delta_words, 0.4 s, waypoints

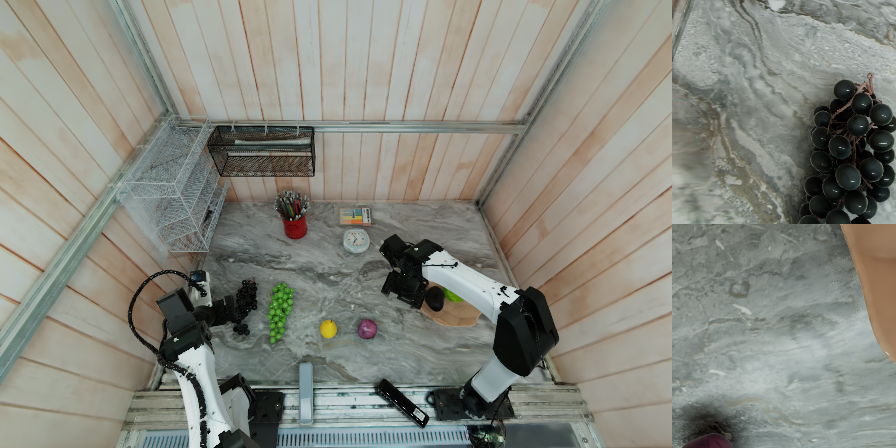R 194 801 353, 0 100 1, 89 1 -46, 72. L -343 759 323, -12 71 70, 98 -1 18, 91. Camera 910, 0 78 63, 100 0 0

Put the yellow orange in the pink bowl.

R left 164 up 7 near 45 cw 2 L right 0 tipaway 0 open 1
